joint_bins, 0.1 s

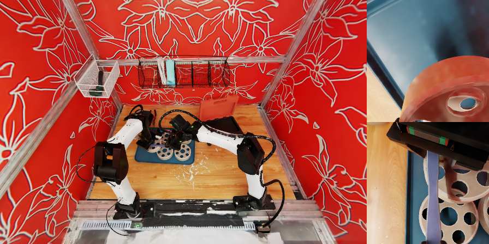R joints 51 114 96 -35 -20 -24, 286 129 147, 9 65 -75, 99 -15 -1, 12. L joints -12 101 80 -69 0 -71, 313 240 98, 0 0 -100, 86 -51 0, 41. Camera -143 45 865, 64 -2 -77, -5 -100 -2

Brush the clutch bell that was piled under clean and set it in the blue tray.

128 128 128 128 127 128 0 128 128 127 129 128 127 57
